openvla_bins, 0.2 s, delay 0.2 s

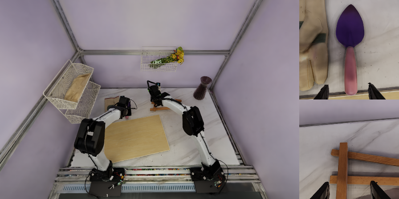R 66 -23 1021, 8 -12 99, 100 5 -7, 55. L -191 95 956, -8 10 99, 99 -10 9, 51. Camera 882, 1 -64 -77

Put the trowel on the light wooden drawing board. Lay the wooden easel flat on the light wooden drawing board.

129 128 128 128 128 127 149 128 128 128 128 128 128 136
